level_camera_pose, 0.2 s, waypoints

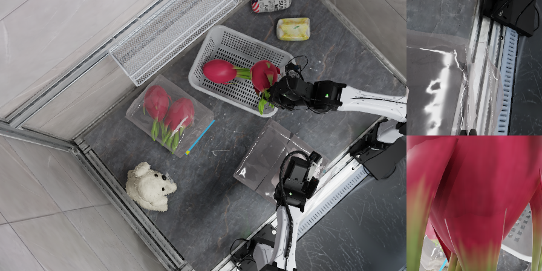R 216 1158 300, -56 80 21, 76 60 -26, 19. L 376 1221 22, 63 75 18, 70 -45 -55, 2. Camera 1351, 0 99 14, 100 0 0
R554790325444580521576560474019 L594805256563575518570455445002

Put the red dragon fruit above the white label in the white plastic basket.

R552796326444581516575558467011 L600807265557578527574466442000
